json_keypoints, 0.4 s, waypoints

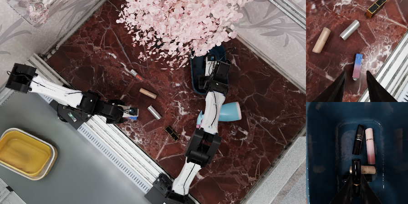R 491 -72 44, 31 29 -90, 68 -73 -1, 19. L 115 90 58, 32 -41 -85, -78 -62 1, 46. Camera 83 -92 1336, 12 10 -99, 67 -74 1
{"right": {"points": [454.2, -107.4, 152.8, 477.8, -57.8, 44.4, 504.4, -86.3, 44.2]}, "left": {"points": [76.6, 139.6, 160.5, 88.9, 69.4, 58.4, 140.3, 110.4, 57.6]}}

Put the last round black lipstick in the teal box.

{"right": {"points": [455.3, -106.5, 161.4, 476.9, -45.8, 56.6, 514.9, -84.0, 56.2]}, "left": {"points": [76.4, 140.1, 155.1, 90.1, 72.0, 51.8, 141.2, 113.9, 52.1]}}
